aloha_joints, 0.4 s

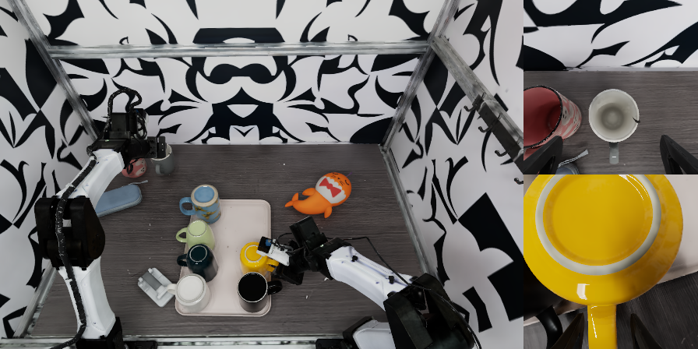R joints 29 76 35 -24 -23 -39, 212 -112 51, 16 54 -83, 96 -30 -1, 44. L joints -1 119 104 -27 0 0, 580 297 174, 73 -1 -69, -2 -100 0, 93. Camera -118 -64 897, 62 -1 -78, -1 -100 0
[-0.009, 2.082, 1.823, -0.472, -0.005, 0.000, 0.99, 0.505, 1.322, 0.615, -0.424, -0.403, -0.673, 0.47]

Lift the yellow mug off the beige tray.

[-0.007, 2.053, 1.767, -0.438, 0.032, -0.038, 1.00, 0.505, 1.322, 0.615, -0.422, -0.402, -0.673, 0.00]
